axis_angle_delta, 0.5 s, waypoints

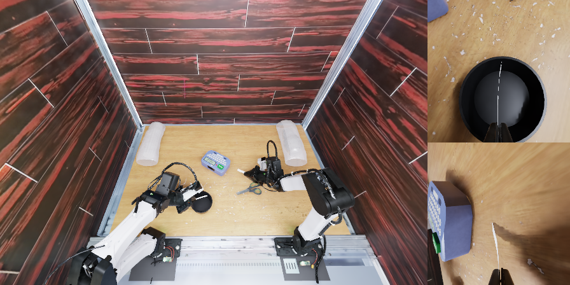R 340 -121 30, 46 66 -59, -20 -57 -80, 0. L 176 154 89, 25 -58 -77, -91 -41 1, 0. Camera -127 58 876, 63 0 -77, -1 -100 -1

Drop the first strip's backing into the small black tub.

right position: -0.1 0.1 0.0; rotation: 0.54 0.84 -0.02 0.5; gripper: 1.5
left rotation: 0.31 0.93 0.20 0.6; gripper: 1.8
